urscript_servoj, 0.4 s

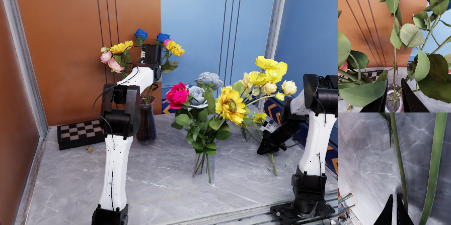R joints -22 103 53 -34 -32 -8, 317 -339 17, 30 46 -84, -14 -85 -51, 10. L joints -26 117 114 -21 -23 -9, 566 105 310, 93 0 -37, -1 -100 -1, 29. Camera -512 271 721, 85 -21 -48, -24 -97 0
servoj([-0.3870, 1.7922, 0.9208, -0.5984, -0.5660, -0.1410]) # right
rq_move(229) # right
servoj([-0.4559, 2.0492, 1.9866, -0.3671, -0.3998, -0.1634]) # left
rq_move(177) # left

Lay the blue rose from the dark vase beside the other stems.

servoj([-0.4246, 1.7216, 0.9866, -0.7567, -0.5695, -0.1841]) # right
rq_move(175) # right
servoj([-0.4363, 2.1813, 2.1031, -0.3110, -0.3959, -0.1451]) # left
rq_move(175) # left
